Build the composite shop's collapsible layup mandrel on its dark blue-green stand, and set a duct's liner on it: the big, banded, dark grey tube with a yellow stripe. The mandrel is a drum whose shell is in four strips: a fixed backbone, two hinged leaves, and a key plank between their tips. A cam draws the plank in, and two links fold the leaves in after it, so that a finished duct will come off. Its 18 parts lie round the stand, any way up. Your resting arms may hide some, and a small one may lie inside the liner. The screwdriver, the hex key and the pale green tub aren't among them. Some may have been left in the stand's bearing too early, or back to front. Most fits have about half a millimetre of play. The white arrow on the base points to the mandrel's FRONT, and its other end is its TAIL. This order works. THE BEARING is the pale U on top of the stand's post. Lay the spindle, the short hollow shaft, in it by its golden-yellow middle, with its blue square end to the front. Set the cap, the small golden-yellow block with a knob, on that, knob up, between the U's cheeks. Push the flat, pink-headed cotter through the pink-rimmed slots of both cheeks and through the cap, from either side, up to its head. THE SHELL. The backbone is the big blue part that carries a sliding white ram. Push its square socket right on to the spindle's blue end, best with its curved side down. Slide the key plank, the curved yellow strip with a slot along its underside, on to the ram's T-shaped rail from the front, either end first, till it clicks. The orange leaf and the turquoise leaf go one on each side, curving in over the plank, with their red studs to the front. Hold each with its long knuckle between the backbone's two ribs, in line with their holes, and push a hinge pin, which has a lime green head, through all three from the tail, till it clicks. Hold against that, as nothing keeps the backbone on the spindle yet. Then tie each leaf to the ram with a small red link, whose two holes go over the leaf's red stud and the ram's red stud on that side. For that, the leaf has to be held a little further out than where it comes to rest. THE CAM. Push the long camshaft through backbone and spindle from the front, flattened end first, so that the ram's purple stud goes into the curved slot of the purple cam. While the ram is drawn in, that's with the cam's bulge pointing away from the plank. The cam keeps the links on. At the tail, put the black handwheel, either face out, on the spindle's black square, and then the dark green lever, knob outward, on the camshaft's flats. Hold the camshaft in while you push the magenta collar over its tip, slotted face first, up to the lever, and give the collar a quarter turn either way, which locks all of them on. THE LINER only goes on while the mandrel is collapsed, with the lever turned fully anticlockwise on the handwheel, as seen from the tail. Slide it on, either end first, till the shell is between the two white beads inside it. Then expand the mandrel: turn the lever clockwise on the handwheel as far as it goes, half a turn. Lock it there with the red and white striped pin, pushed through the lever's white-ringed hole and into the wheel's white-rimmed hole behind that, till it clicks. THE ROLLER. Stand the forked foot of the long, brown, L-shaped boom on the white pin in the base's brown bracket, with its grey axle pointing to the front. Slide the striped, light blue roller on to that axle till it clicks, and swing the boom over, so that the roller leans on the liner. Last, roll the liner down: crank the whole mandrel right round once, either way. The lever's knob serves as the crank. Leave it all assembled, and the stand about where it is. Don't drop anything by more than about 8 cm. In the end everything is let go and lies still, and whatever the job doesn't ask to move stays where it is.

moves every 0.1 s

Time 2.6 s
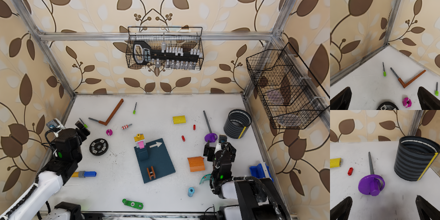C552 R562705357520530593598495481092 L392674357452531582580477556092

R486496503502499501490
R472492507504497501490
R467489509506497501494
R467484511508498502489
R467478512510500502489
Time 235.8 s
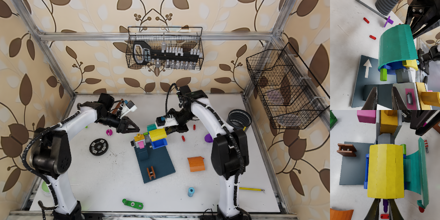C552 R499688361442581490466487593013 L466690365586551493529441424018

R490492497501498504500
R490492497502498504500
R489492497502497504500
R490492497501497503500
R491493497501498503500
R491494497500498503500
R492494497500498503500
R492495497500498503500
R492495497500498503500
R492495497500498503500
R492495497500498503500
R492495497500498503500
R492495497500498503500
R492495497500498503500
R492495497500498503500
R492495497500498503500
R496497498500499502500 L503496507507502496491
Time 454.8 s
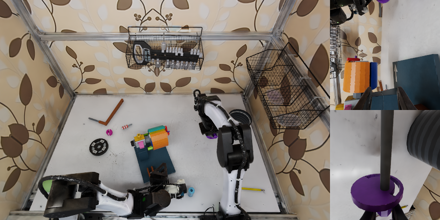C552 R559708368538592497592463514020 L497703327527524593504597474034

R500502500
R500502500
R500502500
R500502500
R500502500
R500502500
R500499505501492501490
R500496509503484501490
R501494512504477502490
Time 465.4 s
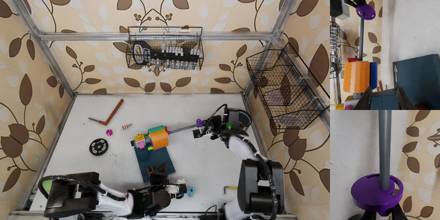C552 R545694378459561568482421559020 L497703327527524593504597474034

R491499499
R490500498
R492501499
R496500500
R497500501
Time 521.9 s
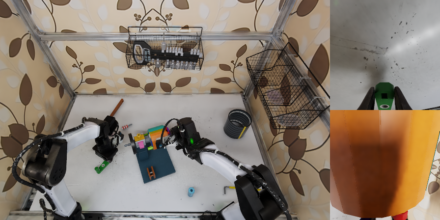C552 R505693365460561568481422559020 L426721341493599487585499448026

R491498495500496503490 L501489503
R491498495500496503490 L500496501
R491499495499496503490
R491498495499496503490
R491498495500496503490
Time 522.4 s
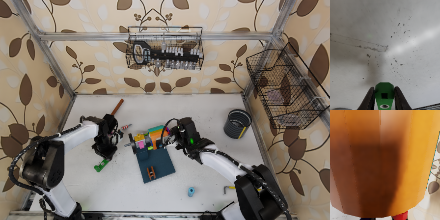C552 R505693365460561568481422559020 L426719342493599488585500448026

R491498495500496503490
R491498495500496503490
R491498495499496503490
R491498495499496503490 L505498501505502494490
R491498495500496503490 L509495502510505488490
R491498495500496503490 L513492504515507483490
R491498495500496503490 L516489507518508479490
R491498495499496503490 L519489511519509478490
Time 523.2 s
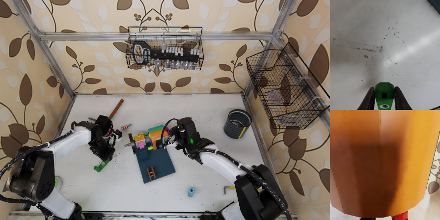C552 R505693365460561568481422559020 L428716341506600501582496443026

R491498495499496503490 L520490511519510477490
R491498495500496503490 L521490512520511477490
R491499495500496503490 L522488512520511477490
R491498495499496503490 L523486513521511477490
R491498495499496503490 L523484513521512477490
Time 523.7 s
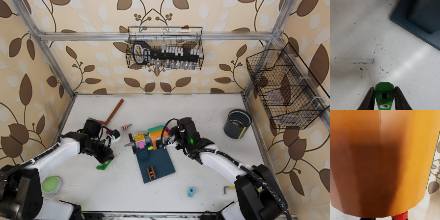C552 R505693365460561568481422559020 L432712342530594519574490433026

R491498495500496503490 L522483512522512477490
R491499495500496503490 L521482511522512477490
R491499495499496503490 L520481509522512477490
R491499495499496503490 L520479509523512477490
R491498495500496503490 L519477508523512477490
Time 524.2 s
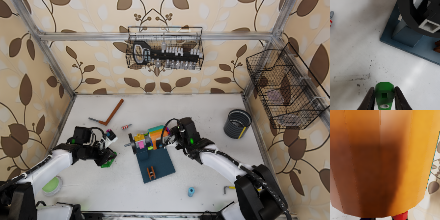C552 R505693365460561568481422559020 L436709343552579533564489424026

R491498495499496503490 L519475507524513477490
R491499495499496503490 L518473506524513477490
R491499495499496503490 L518472505525513478490
R491498495500496503490 L517469503525514478490
R491498495500496503490 L516467501525515478490
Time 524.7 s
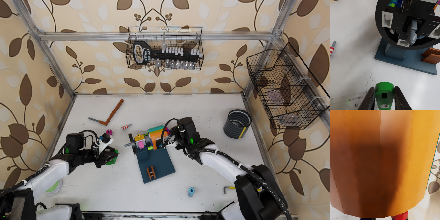C552 R505693365460561568481422559020 L440704344572556541554492416025

R491498495500496503490 L515465500526515479490
R491498495499496503490 L515465498526516479490
R491498495499496503490 L515465496525516481490
R491498495500496503490 L513465496524516482490
R491498495500496503490 L513471497519514484490
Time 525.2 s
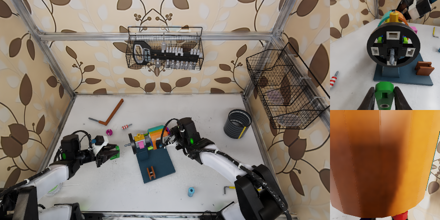C552 R505693365460561568481422559020 L443695344586530541542504409025

R491498495500496503490 L513476497515512486490
R491498495499496503490 L513483497511509490490
R491499495499496503490 L513488496508507493490
R491498495500496503490 L513492496505506495490
R491498495500496503490 L512495495503506496490
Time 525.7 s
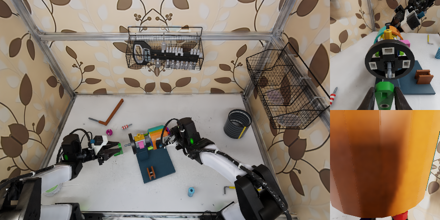C552 R505693365460561568481422559020 L447691345591519538537509407026

R491499495499496503490 L508497496502504497490
R491499495499496503490 L505497495502504497490
R491498495500496503490 L504497496501503497490
R491498495500496503490 L503498495501503498490
R491499495499496503490 L503499495501503498490
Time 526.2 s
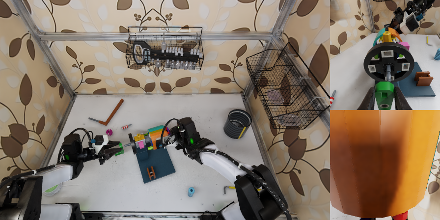C552 R505693365460561568481422559020 L448691345591518537536509407026

R491499495499496503490 L503499495501503498490
R491498495500496503490 L503500496
R491499495499496503490 L502499498
R491499495499496503490
R491498495500496503490
